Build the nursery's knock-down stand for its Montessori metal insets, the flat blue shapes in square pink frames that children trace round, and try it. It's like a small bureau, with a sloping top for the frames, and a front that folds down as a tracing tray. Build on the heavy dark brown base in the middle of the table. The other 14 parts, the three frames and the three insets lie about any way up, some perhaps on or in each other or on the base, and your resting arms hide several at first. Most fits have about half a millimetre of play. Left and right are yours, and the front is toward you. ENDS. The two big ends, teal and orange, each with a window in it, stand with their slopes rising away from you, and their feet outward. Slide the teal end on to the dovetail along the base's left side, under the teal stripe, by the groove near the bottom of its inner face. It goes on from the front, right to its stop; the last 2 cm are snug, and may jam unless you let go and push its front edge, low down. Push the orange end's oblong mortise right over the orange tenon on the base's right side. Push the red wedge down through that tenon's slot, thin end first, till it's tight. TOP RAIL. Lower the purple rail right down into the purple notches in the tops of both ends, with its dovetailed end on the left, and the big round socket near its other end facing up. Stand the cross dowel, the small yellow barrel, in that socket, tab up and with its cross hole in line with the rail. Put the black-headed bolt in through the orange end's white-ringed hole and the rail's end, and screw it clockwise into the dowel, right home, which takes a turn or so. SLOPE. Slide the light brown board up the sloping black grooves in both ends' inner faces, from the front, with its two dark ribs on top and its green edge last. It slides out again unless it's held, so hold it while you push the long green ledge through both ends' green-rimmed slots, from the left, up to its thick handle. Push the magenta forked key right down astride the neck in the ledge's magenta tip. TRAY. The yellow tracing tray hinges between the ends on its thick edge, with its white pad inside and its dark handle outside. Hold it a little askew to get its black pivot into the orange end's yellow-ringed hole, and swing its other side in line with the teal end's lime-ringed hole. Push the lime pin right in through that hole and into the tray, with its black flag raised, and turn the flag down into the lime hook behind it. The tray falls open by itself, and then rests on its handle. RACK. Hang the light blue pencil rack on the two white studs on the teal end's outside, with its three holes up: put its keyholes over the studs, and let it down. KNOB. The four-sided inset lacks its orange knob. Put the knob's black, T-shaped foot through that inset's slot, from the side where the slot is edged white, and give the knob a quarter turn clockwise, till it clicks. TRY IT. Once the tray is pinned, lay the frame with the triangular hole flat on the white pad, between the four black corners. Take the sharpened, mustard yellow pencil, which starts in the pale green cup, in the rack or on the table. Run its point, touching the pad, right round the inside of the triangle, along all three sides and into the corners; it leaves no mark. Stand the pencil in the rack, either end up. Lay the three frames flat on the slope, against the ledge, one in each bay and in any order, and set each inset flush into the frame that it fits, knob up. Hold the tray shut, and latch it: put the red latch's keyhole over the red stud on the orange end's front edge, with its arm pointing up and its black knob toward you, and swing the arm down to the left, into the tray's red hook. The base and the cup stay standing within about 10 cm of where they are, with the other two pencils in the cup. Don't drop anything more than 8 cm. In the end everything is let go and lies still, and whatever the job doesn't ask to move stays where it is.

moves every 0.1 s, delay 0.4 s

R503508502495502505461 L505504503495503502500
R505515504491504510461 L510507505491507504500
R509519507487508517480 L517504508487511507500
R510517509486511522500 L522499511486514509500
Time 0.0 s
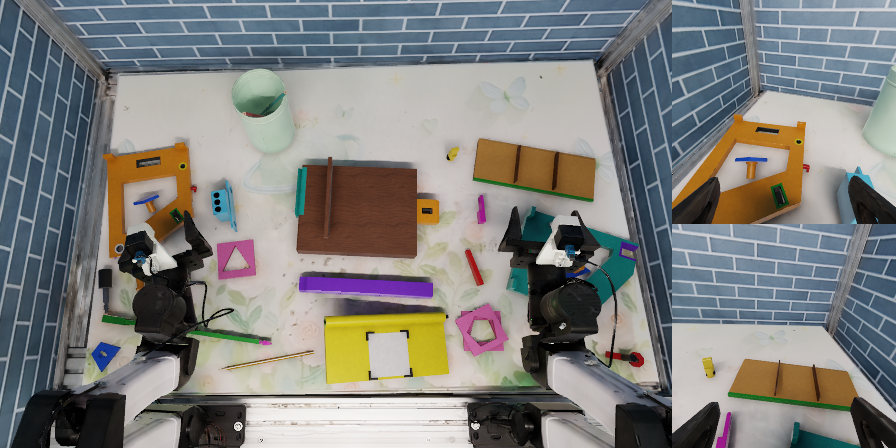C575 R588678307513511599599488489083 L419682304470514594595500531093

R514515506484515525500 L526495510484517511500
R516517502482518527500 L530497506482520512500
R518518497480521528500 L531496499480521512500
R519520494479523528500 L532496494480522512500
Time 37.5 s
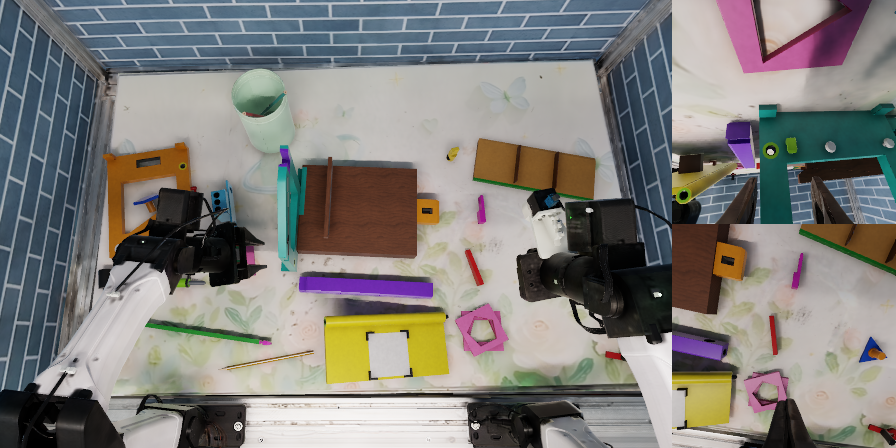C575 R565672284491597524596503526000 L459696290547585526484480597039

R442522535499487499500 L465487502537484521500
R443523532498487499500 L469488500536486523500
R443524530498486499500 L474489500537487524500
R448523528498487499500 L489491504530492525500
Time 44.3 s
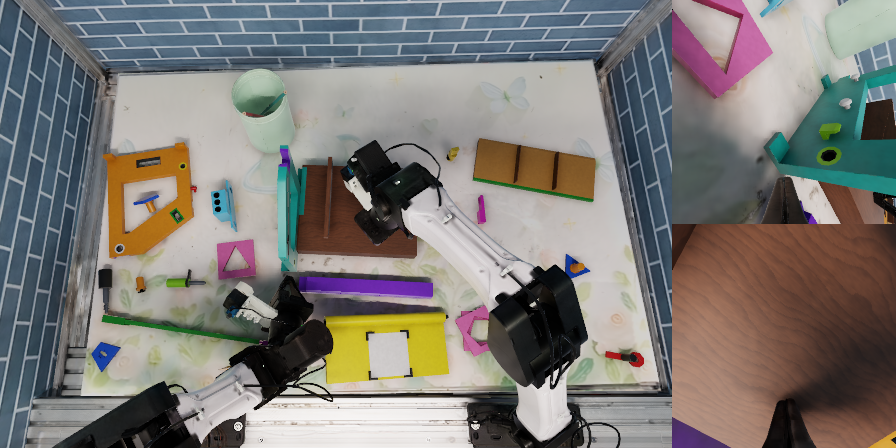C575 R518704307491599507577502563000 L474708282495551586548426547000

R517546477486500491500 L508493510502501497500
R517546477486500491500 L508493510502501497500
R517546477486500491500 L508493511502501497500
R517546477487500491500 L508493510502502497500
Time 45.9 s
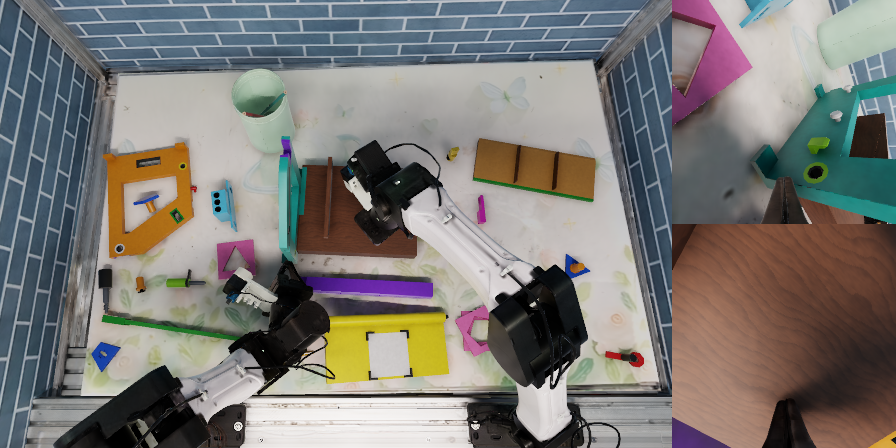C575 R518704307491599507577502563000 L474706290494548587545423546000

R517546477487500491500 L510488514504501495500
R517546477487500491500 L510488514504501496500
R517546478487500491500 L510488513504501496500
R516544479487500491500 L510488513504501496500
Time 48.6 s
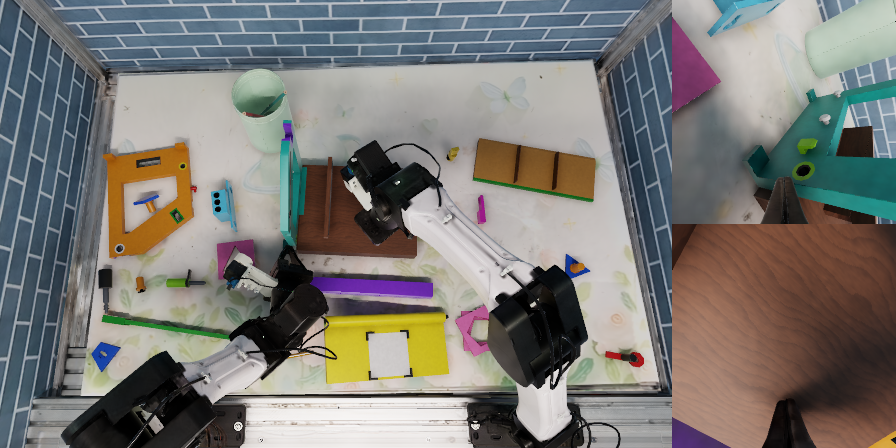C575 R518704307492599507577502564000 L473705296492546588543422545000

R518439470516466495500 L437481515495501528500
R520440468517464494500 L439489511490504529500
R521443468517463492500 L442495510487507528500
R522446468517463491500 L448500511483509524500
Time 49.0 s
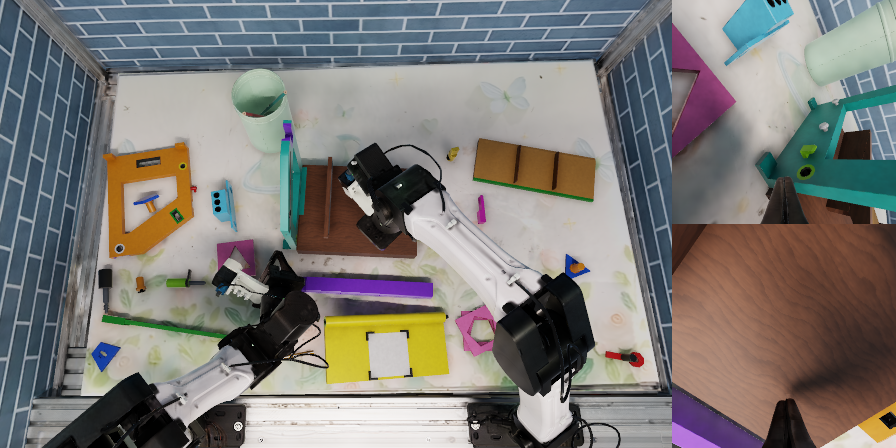C575 R521695300494599510563496577000 L461698296483544588551428546000

R523448467517463489500 L451503511482511521500
R525449465517463488500 L455505512481513517500
R526449464517463487500 L459502515482514513500
R528451463517464486500 L461500517483517510500
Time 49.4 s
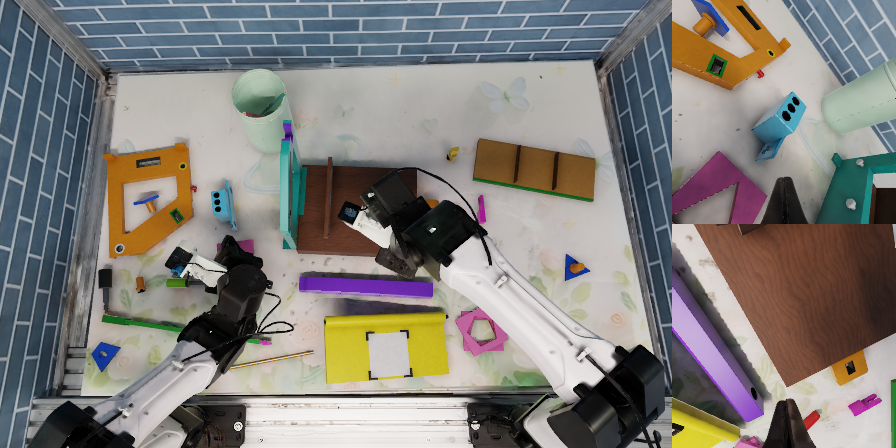C575 R527679289494597524531479593000 L438695300469549582565448555000

R529453463517465485500 L462500517483519508500
R528456464516468485500 L461504515483522508500
R527458466515471485500 L462506513483525508500
R524465472513476487500 L462507513485531509500
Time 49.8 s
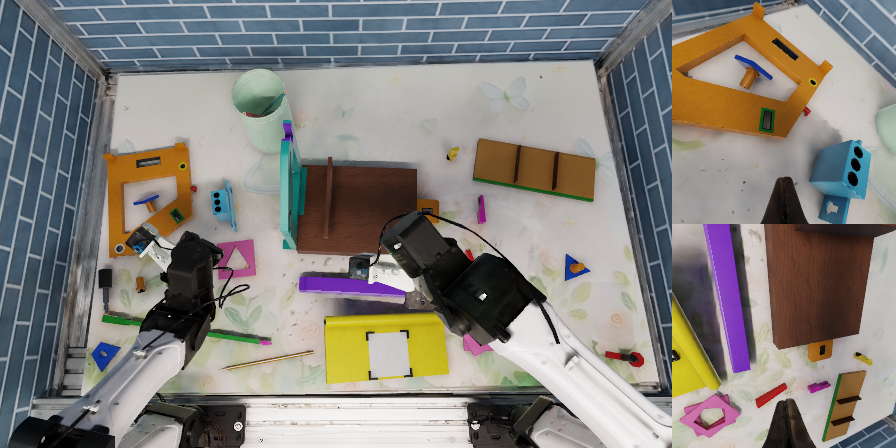C575 R533665277491592538493461592000 L419697303465559573573468561000

R522470478511481490500 L461505515488535510500
R518475485510487493500 L462504516492538511500
R515477489509490495500 L465503517495540512500
R512479492507493497500 L472501516498536511500
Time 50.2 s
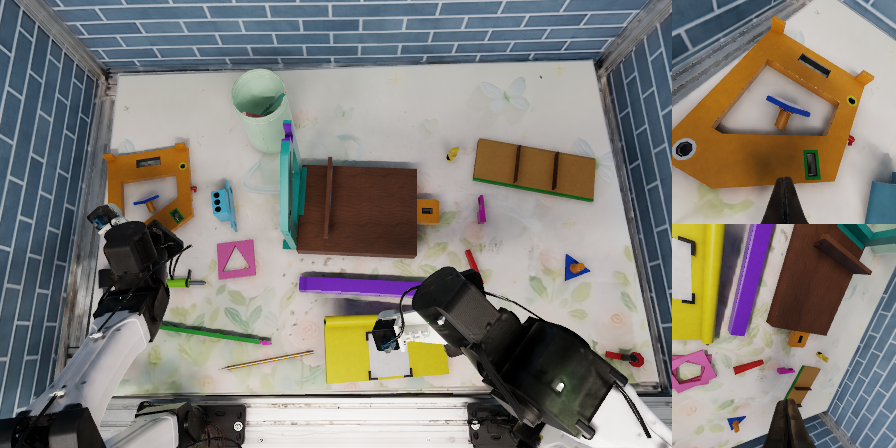C575 R539653266488587547461452579000 L400699306471570566583484554000

R511481495506495499500 L477500515501531509500
R509482496506496500500 L487499515503523506500
R508484496506497501500 L493501515504516504500
R506485497505498502500 L500501515504511502500
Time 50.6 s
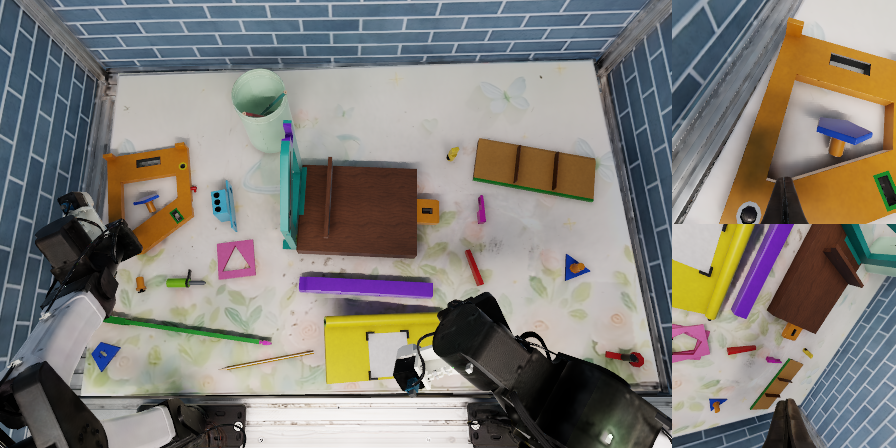C575 R542650263488585551450451571000 L385702307481574565594495534000

R505487499504500502500 L502500515504508501500
R505489500503500502500 L501496516505506502500
R504489500503501502500 L500494516506504502500
R504489501503501502500 L500492516506504502500
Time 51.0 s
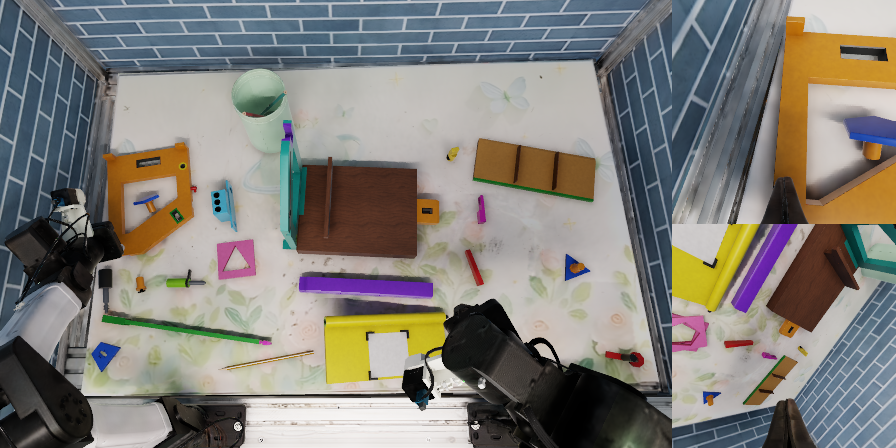C575 R543648261487584552446450568000 L381706308488575565598499519000

R504490501503501502500 L501491515506504501500
R503493500 L501490514506504501500
R502497500 L501489514506504501500
L501490514506504501500
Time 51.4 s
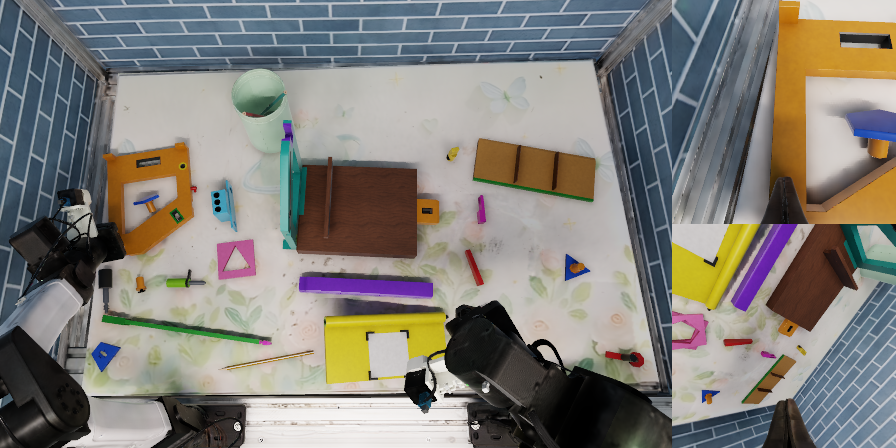C575 R544647262487583553446449567000 L381708309489575565598499518000

L501490514506504501500
L501491512505503501500
L501494507504502501500
L501497504
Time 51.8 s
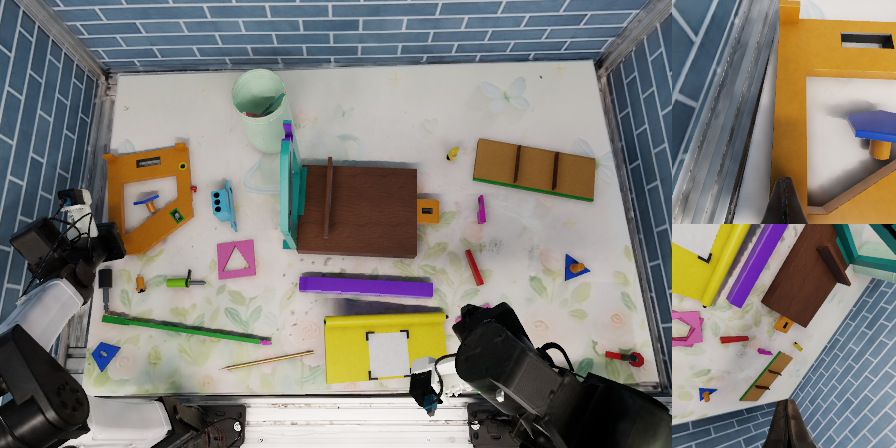C575 R544645261486582555447447566000 L381708309489575565598499518000

hold
hold
L501502499
L501502498
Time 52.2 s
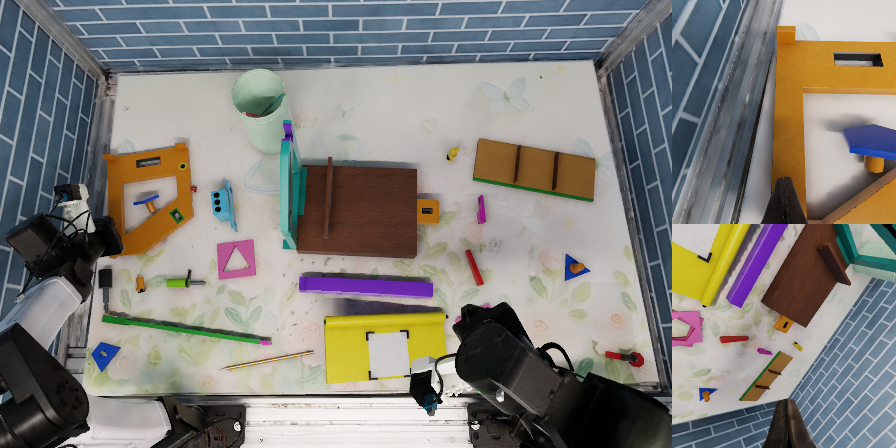C575 R544645261486582555447447566000 L380705312490571569599499516000

L501502498
L501502498
L501502498
L501502498
L501502498
L501502498
L501502498
L501502498
L501502498
L501501499
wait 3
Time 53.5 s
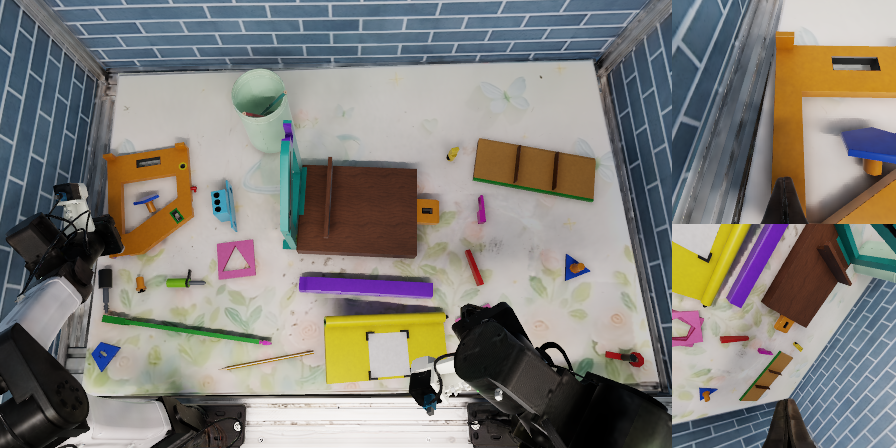C575 R544645262486583555447447566000 L380705312490571570599499515000

L500500506500500500540
L501501512500501501540
L500501511500500501539
L497497510501499501515
L493493507502498502508
L492492507502498502500
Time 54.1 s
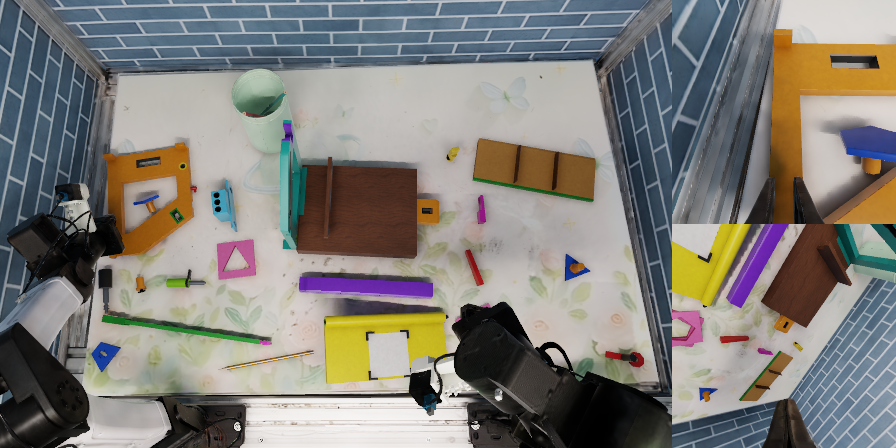C575 R544645262486583555447447566000 L382707313491572569599499514043

L492492507502498502500
L492492507503499502500
L494494505
L496497503
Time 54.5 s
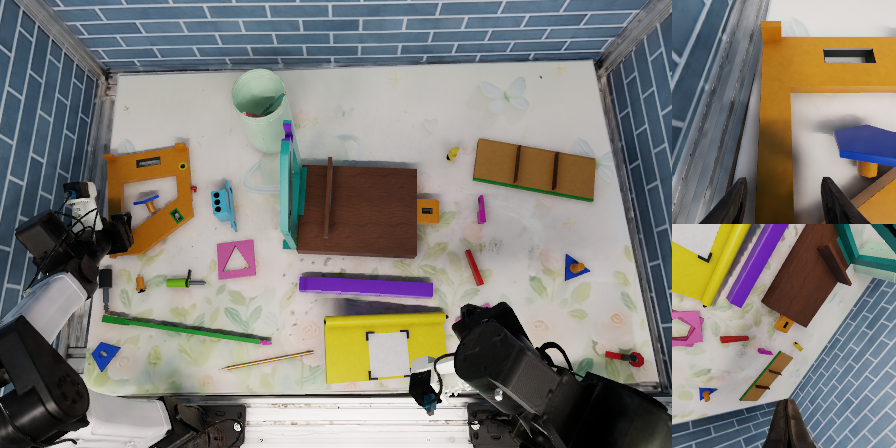C575 R544645262486583555447447566000 L382708314491572568599499513054

L498500501
hold
hold
hold
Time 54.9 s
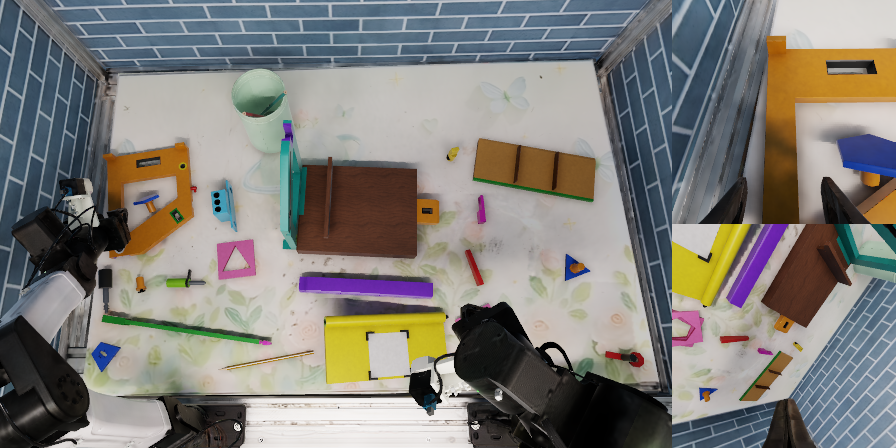C575 R544645262486583555447447566000 L381706315490571570599500514053

hold
L500502502
L499504503500499499500
L499507505
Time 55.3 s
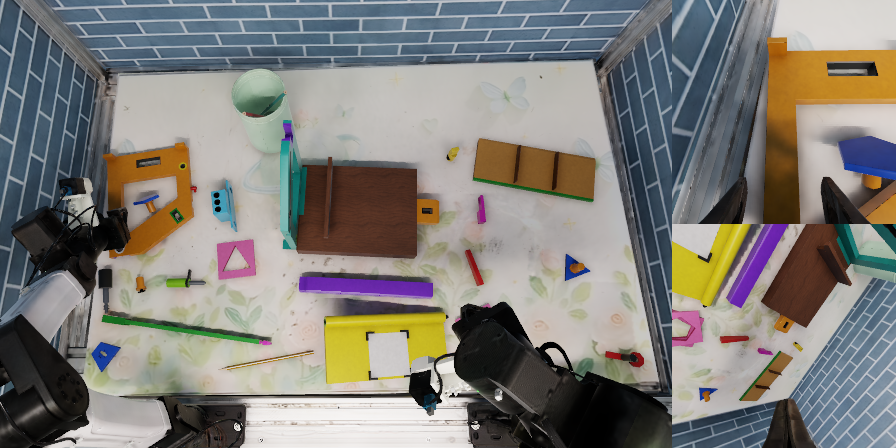C575 R544645262486583555447447566000 L381706315490571570599500514054

L498507505
L498507505
L498506505
L499506506
L499507506
L500506506
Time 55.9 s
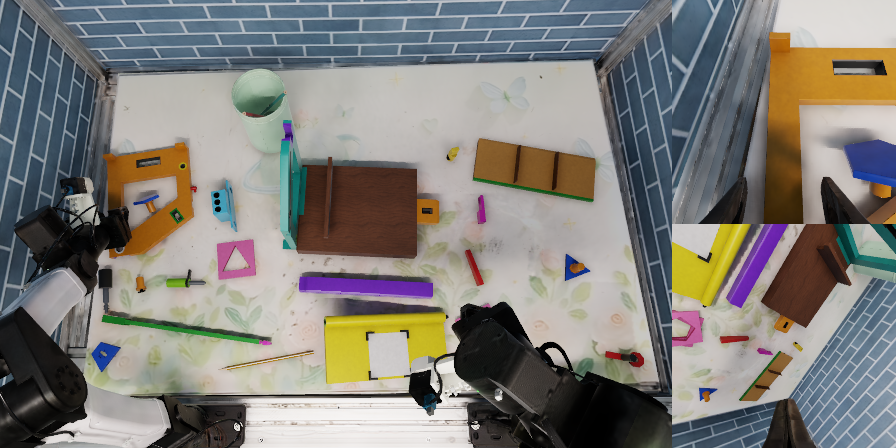C575 R544645262486583555447447566000 L380709316490571570599499515054

L501505505
L501502504
L501501503
L501500502
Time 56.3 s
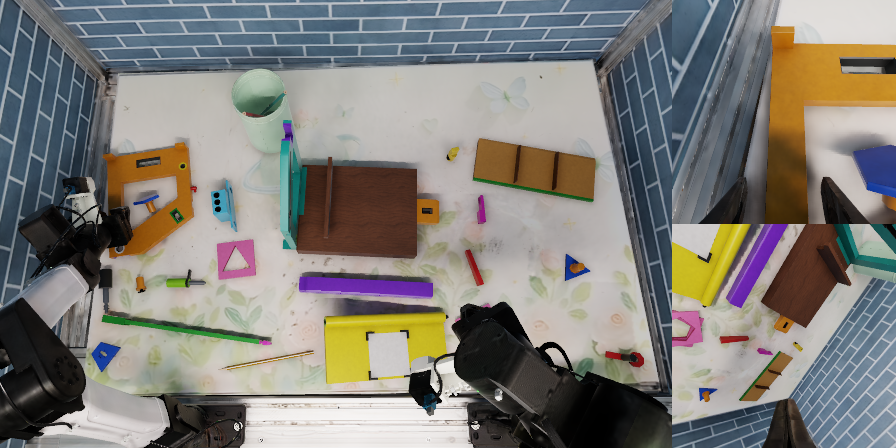C575 R544645262486583555447447566000 L380711318490571570599499515054

L501501502
hold
hold
hold
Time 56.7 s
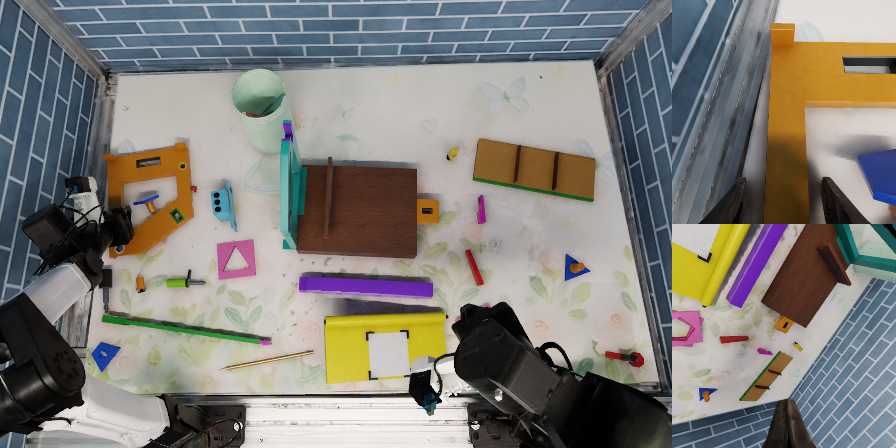C575 R544645262486583555447447566000 L380712318490571570599499515054

hold
hold
hold
L500500500500500500460
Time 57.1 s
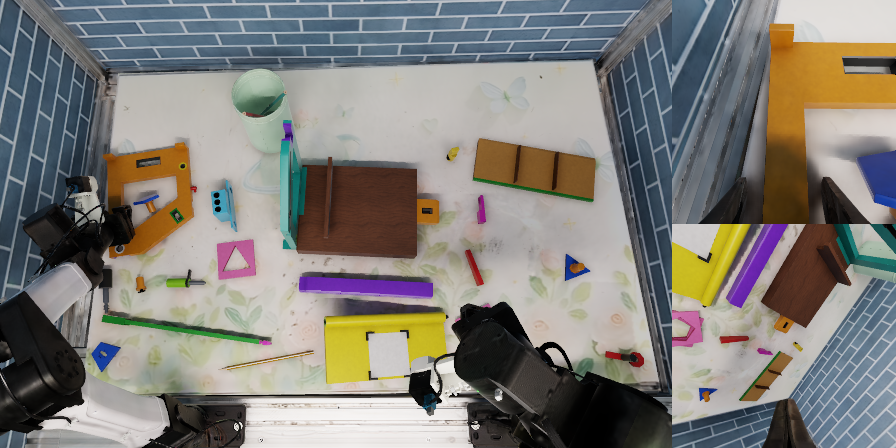C575 R544645262486583555447447566000 L380712319490571570599500515054

L500500500500500500460
L500500500500500500465
L500500500500500500473
L500500500500500500473
L500500500500500500473
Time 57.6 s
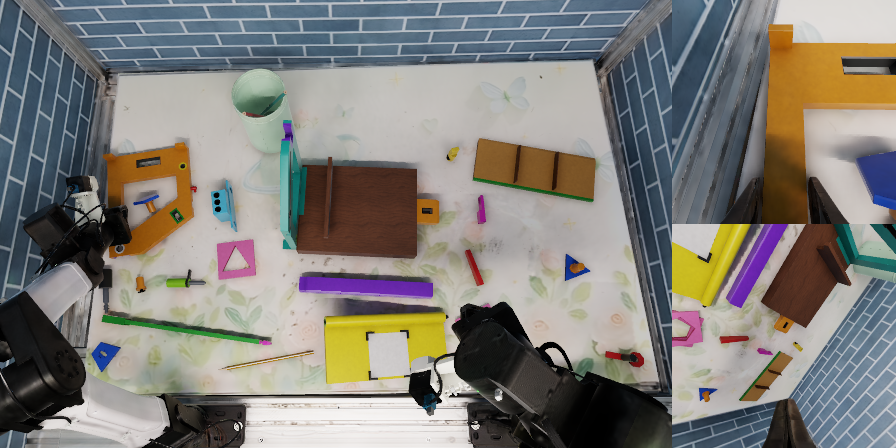C575 R544645262486583555447447566000 L380712319490571570599500515028

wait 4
R494499499500501500540 L503482504502502499490
R489498498499502500540 L506463508504503498490
R478497496500503500527 L508448506503503497490
R474496495500504499500 L511434505504503497490
R470496492501504499500 L518426507504504497490
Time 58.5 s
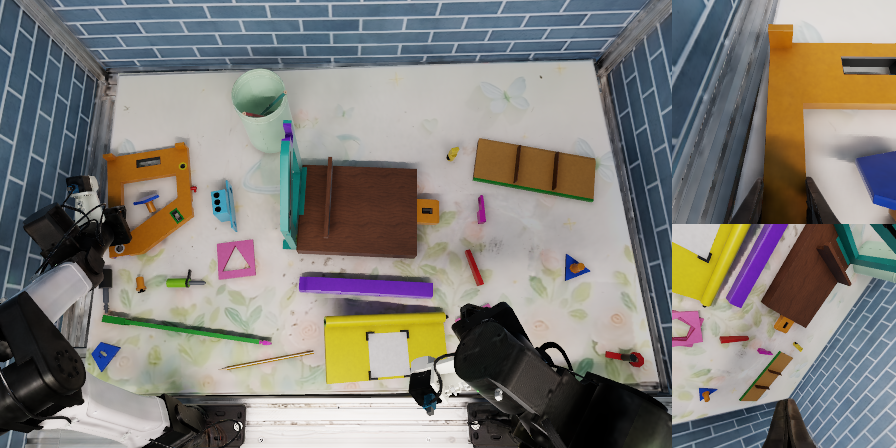C575 R543645261486583554447447566027 L380712319490571569599499515028

R470496491501505499500 L527428509503506496490
R475498493502504499500 L536435506500507494490
R480501495502504499500 L541441502498508493490
R492505501502504499500 L543441495497507492490
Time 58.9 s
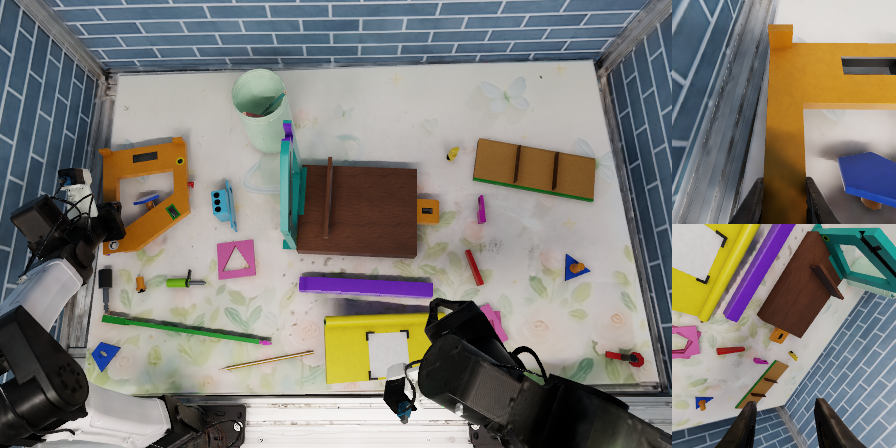C575 R531644259484583553446448566041 L382698321491571570599499513028

R499507506501503499500 L545438491498507492490
R503507508501503499500 L547435486499508492490
R503508507 L549434483500508492490
R504508506 L551436478499508493490
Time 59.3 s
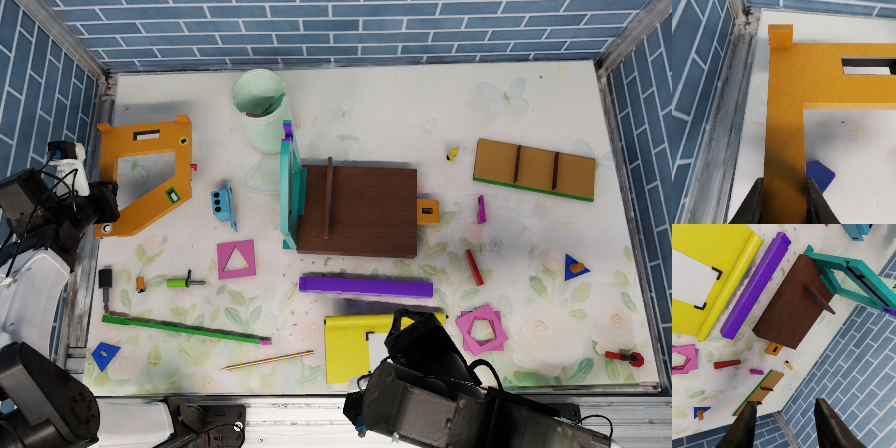C575 R523645256485583554446447566041 L392682324499574567600496506028

R505508506 L552438475499509494490
R505507505 L554442470499510496490
R505505504 L554444467499510498490
R505502502 L553448464499510502490
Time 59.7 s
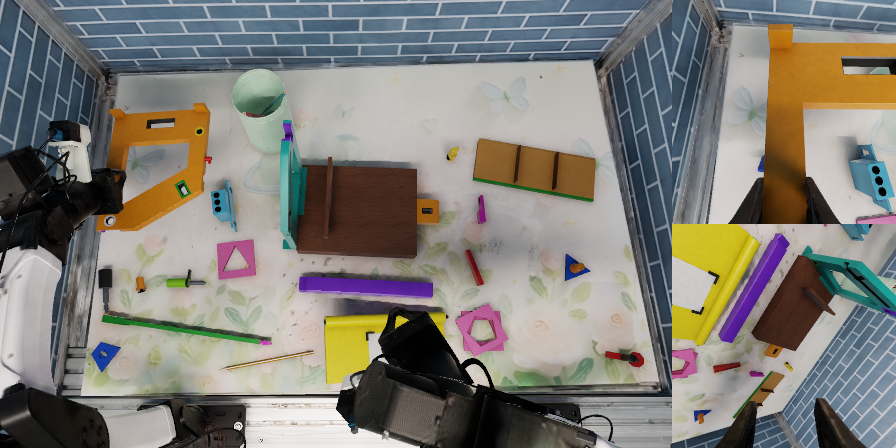C575 R523646257485583554447447566041 L404668322506575566600493500028

R505503502 L551451464500510505490
R506503502 L548456465502511510490
R505502502 L544461467504511513490
R504500501 L541466471507512516490
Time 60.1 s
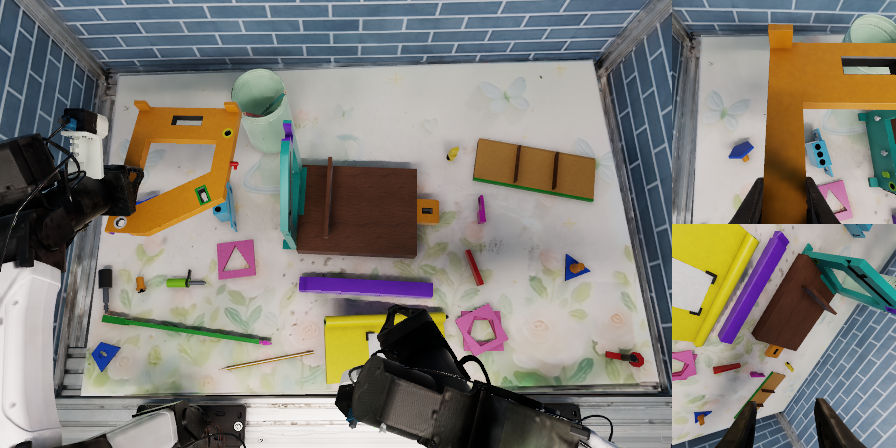C575 R522647258485583554448447567041 L421653316514577562599492488028

R502499500 L538468476509512519490
L537469479512513519490
L536469482514513519490
L535469483516513516490
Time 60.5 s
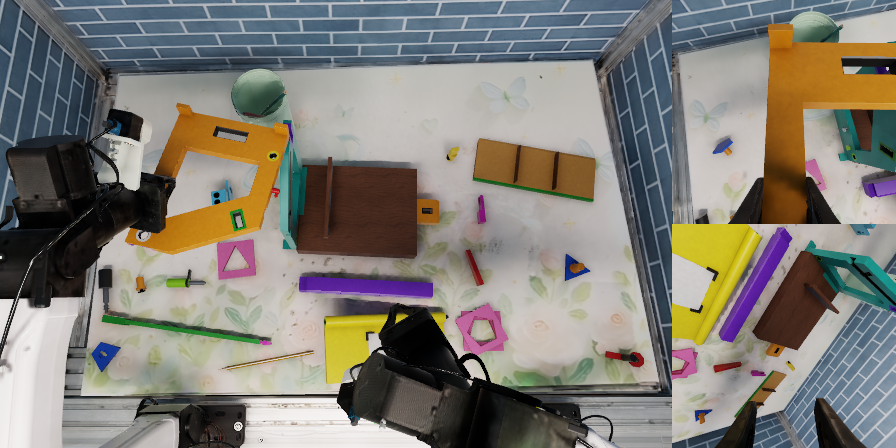C575 R523648258486583554447447567041 L439643308514578561596503473028

L536469483517513514490
L538470483517513511490
L540472484518513509490
L543474483517514506490
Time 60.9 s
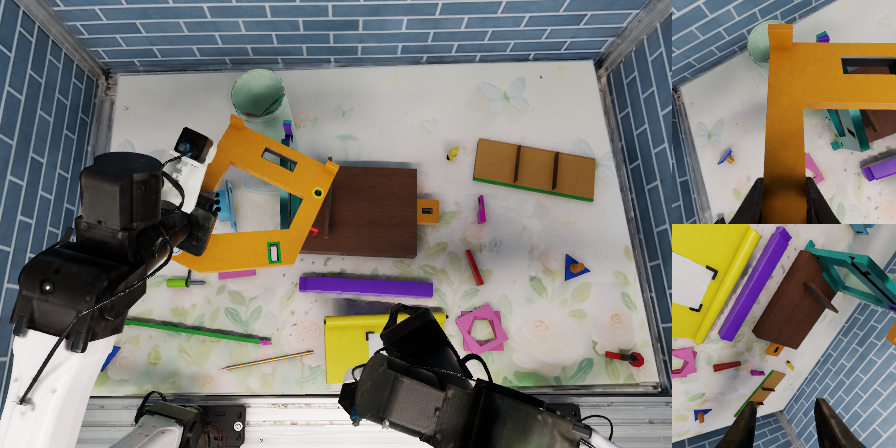C575 R524648258486583555447447566041 L455639302512576564587524456028

L544476483517514504490
L542478481516513502490
L540479481515512500490
L531480483514510499490
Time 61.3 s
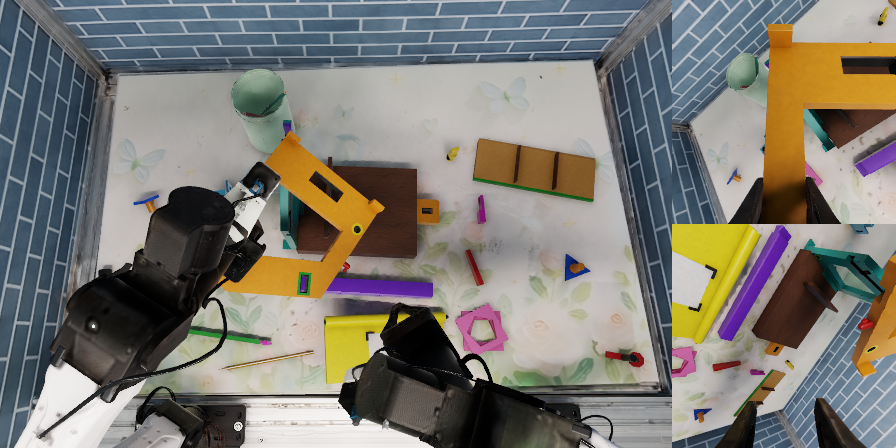C575 R524647259486582555447447566041 L474635294517570569571540441028

L524479486513508497490
L515481490511505497490
L510480492510503496490
L504484494508502497490
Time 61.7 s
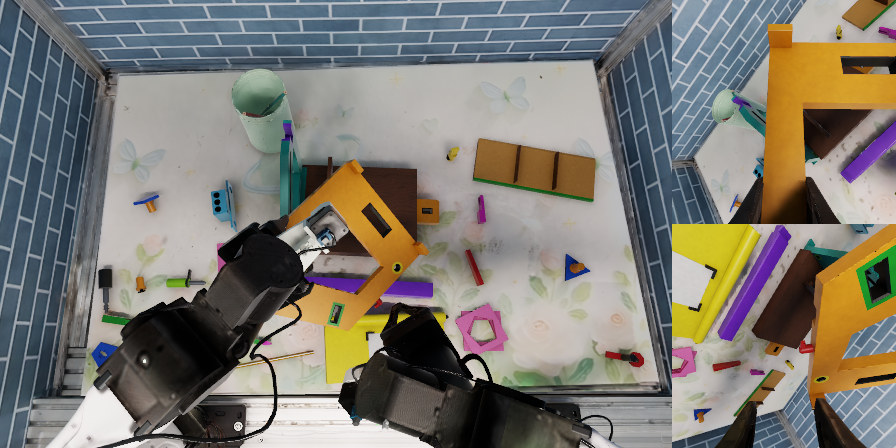C575 R524647259486582555447447566041 L489634286527566570557548433028

L502488495506501498490
L499492496505501499490
L499494496504501499490
L497494498504500499490
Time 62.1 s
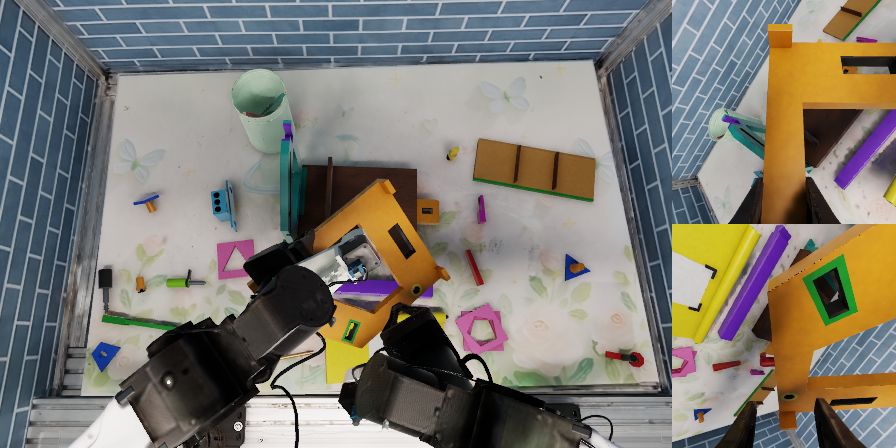C575 R524648259486582555447447566041 L494634283530564571552551432028

L496491499504499498490
L496489500504499497490
L496489501504499497490
L496489501504499497490
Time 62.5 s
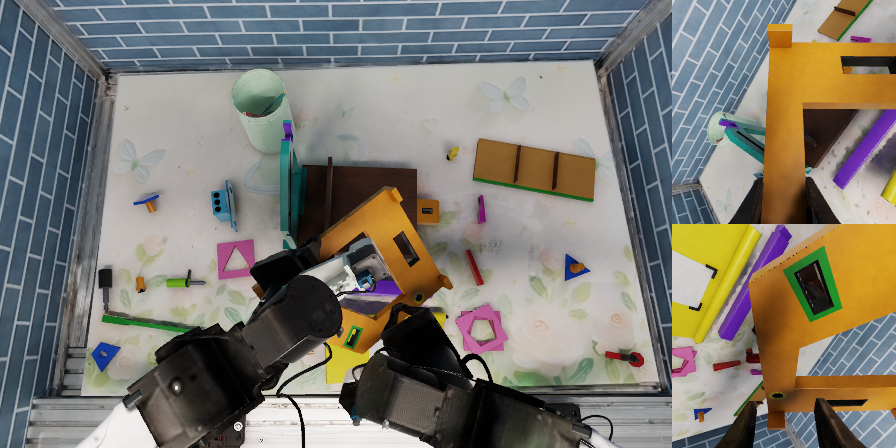C575 R524648258486582555447447566041 L495635282530565570550552431028

L496489501504499497490
L496489500504499497490
L497490500503499497490
L499492501502499497490
L500496501
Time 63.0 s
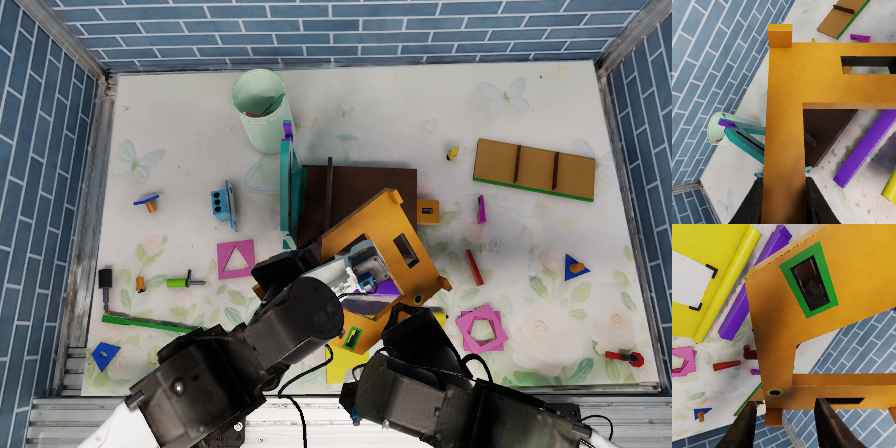C575 R524648258487582555447447566041 L494635281530564571550553431028

hold
hold
hold
hold
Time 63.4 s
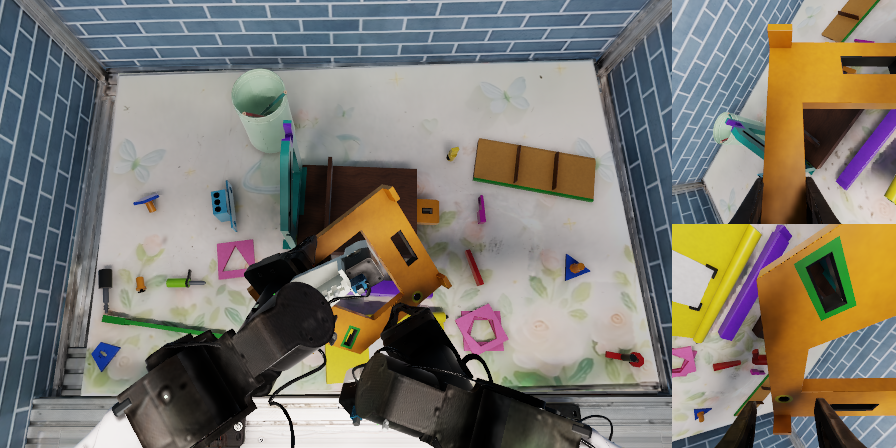C575 R524648258487582555447447566041 L494633281531562572551554433028

R499503503
R498506505500500501500
R498505505
R497501504
R496497502500500503500
R496497501500500503500
R496497501500500503500
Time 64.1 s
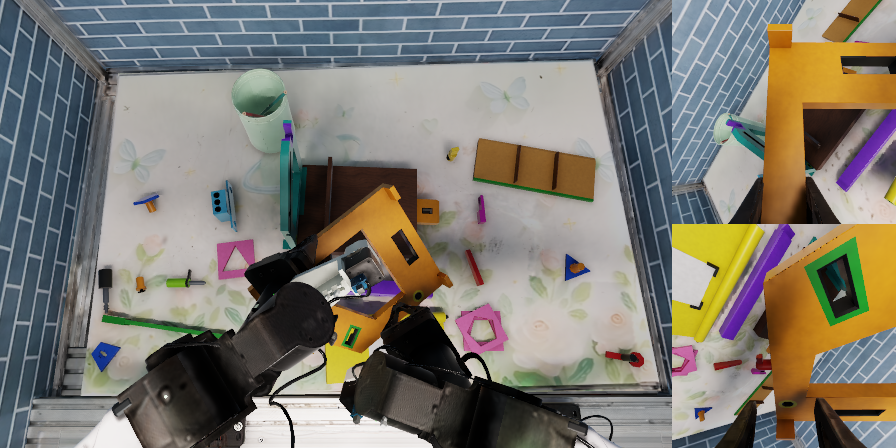C575 R525650259488583555446448567041 L494633281531562573551553433028

R497497501500500503500
R497497501
R498498500
R498498499
R499498499
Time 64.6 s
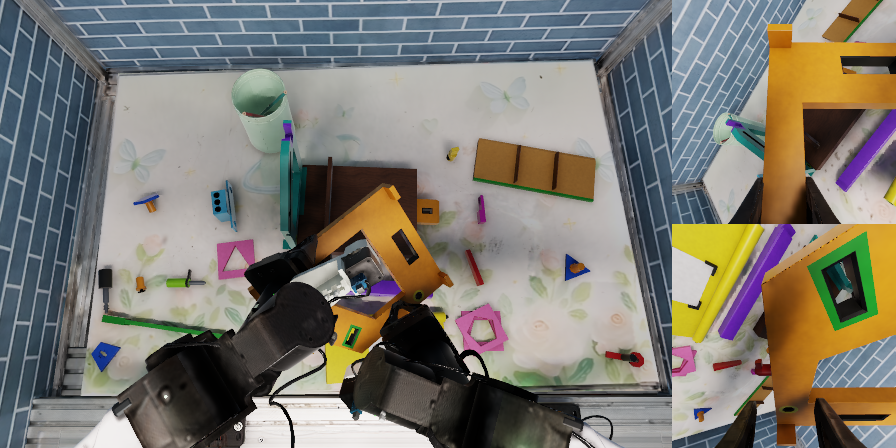C575 R524650260488583555447448566041 L494633281531562573552553433028

R499498499
hold
hold
R500498500
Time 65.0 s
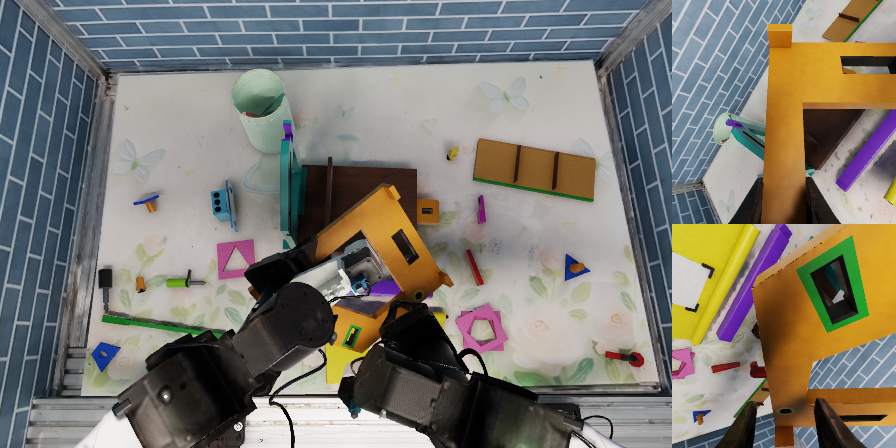C575 R524650260487583555447447567041 L494633281531562573552553433028

R500498500
hold
R500498500
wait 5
R499501502501500501500
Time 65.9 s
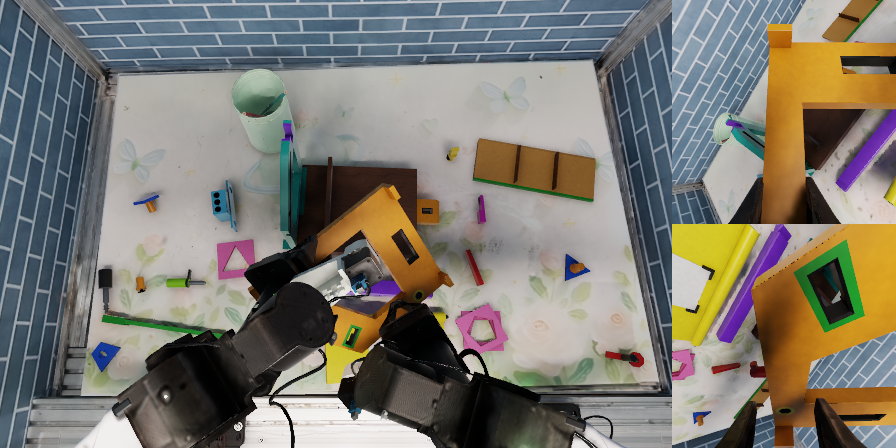C575 R523649260486582555448447567041 L494633281531562573552553433028

R498503503
R498505504
R499509505
R500513505
R500514505
R499514505
R499513505
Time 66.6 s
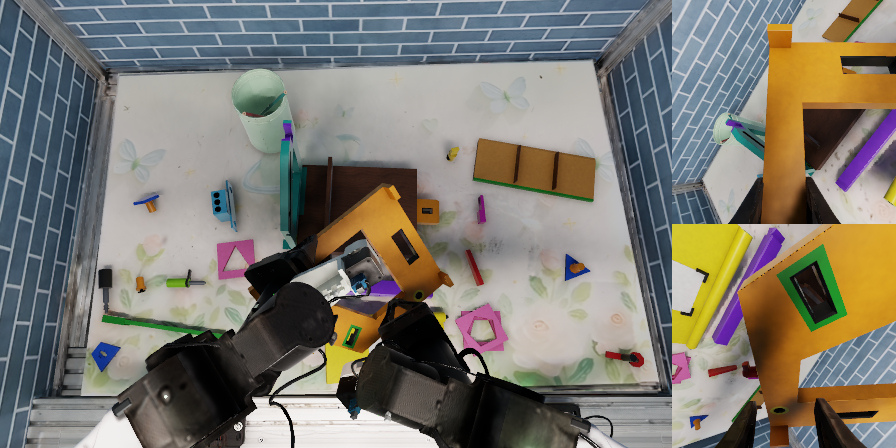C575 R523649261484581556449445566041 L494633281531562573552553433028

R499514505
R500514505
R500513504
R500512503
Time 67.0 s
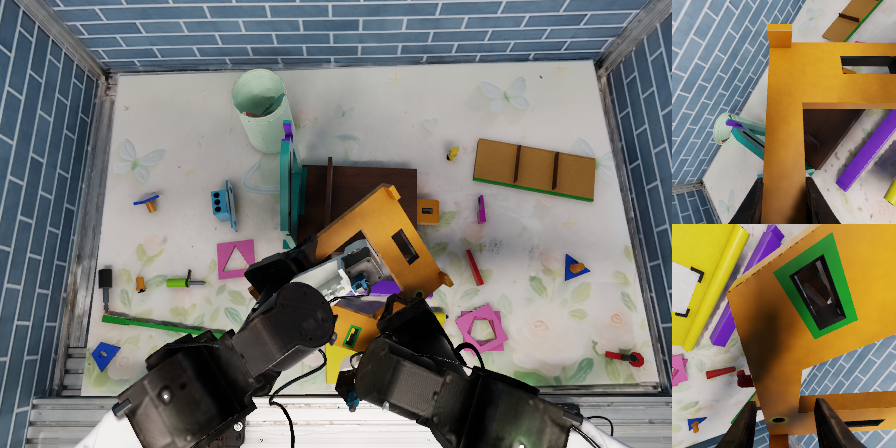C575 R522651262484581556449445566041 L494633281531562573552553433028

R500511501
R501511501498500498500
R502510500498500498500
R502509500
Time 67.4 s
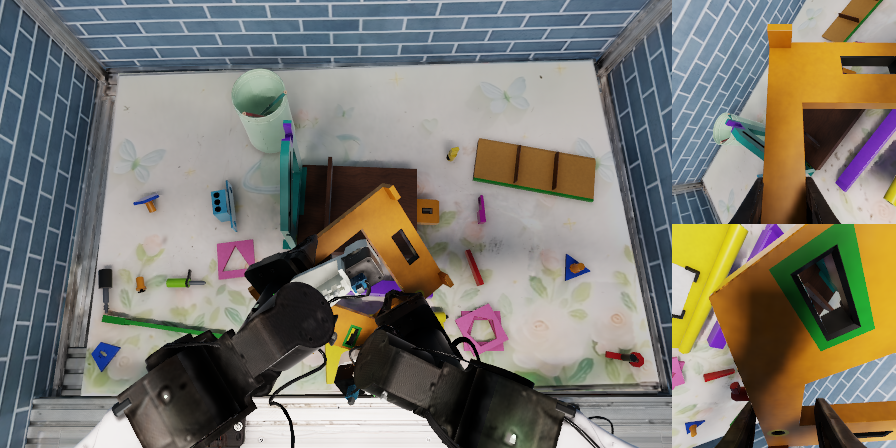C575 R522652264484581556449445566041 L494633281531562573552553433028

R502509500
R502509500
R502509500
R502507500
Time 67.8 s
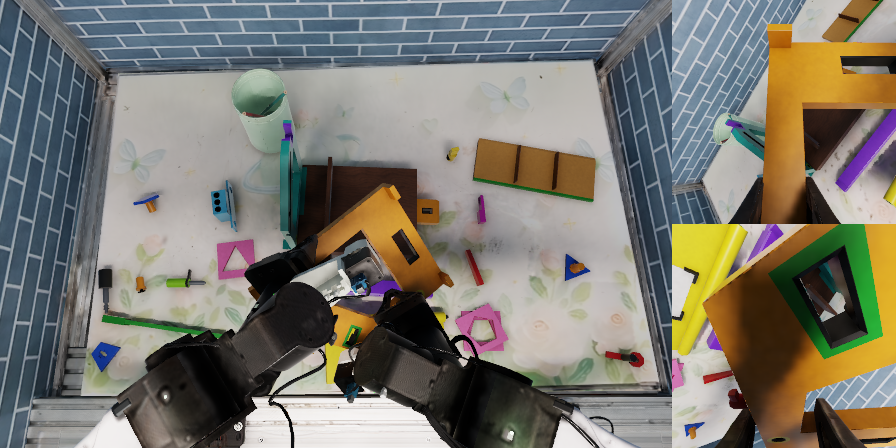C575 R522653264484581556449445566041 L494633281531562573552553433028

R501504500
R500502500
hold
hold
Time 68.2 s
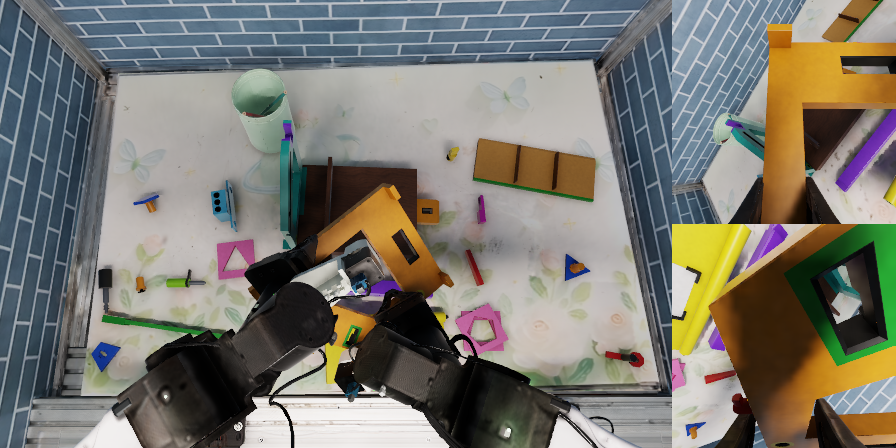C575 R522655264485582555448446566041 L494633281531562573552553433028

R500501500500500499460
R500501500500500499460
R500501500500500499473
R500501500500500499473
R500501500500500499473
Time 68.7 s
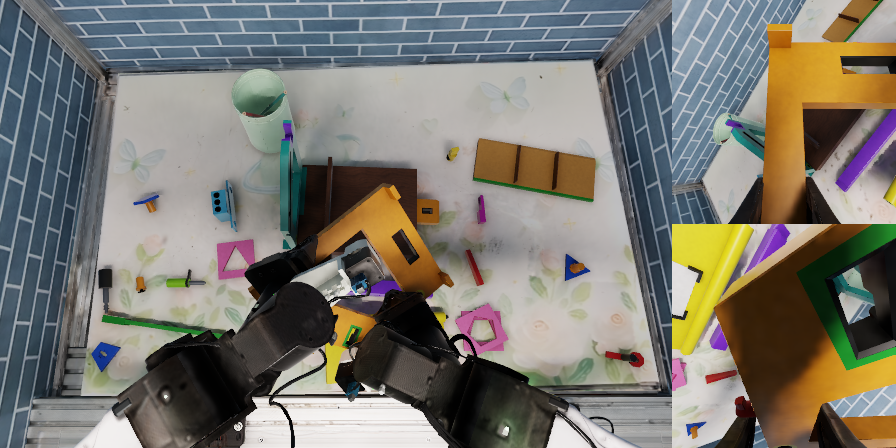C575 R522655264485582555448446567028 L494633281531562572552553433028

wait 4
L500500500500500500517
L500500500501500500517
L500500500501500500515
R499496501 L499504500
R498493501502500504490 L497506499
R498492502502500504490 L497506499
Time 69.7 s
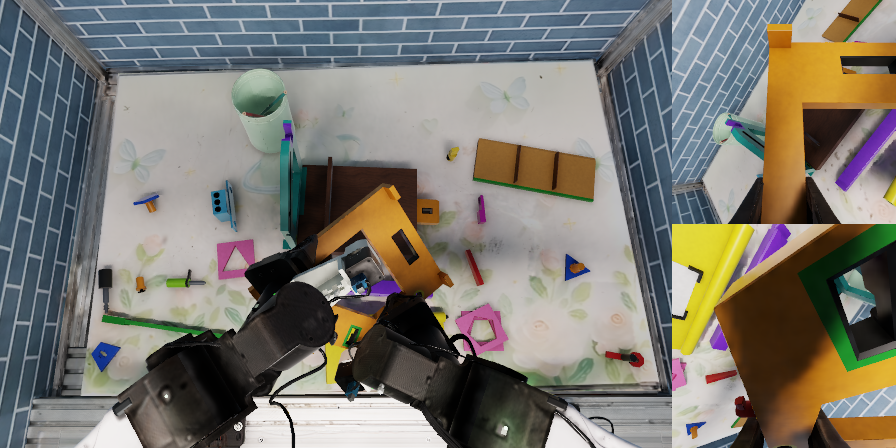C575 R523657264488584554446449567028 L494631282532560573553553433044

R498493502502500504490 L497506499
R498493502502500504490 L497506499
R498494501502500503490 L497506499
R498496501 L497506499
L497504499
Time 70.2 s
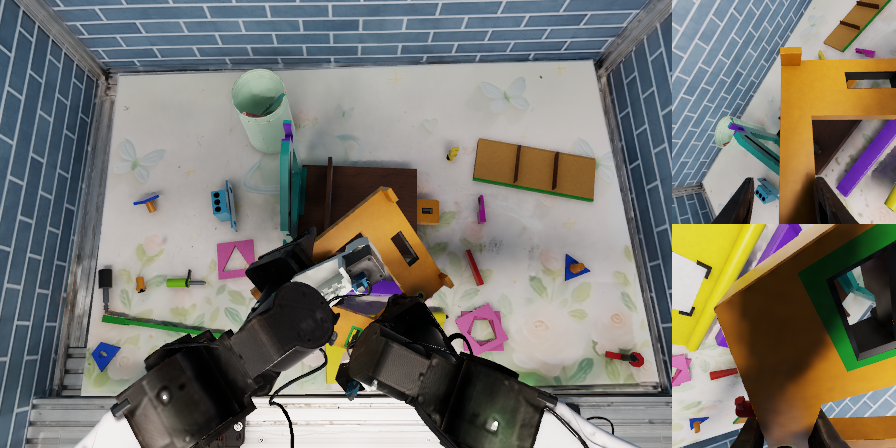C575 R523657263488584553446450567028 L495631282532560573553553434044

L498502499
L498501499
hold
hold
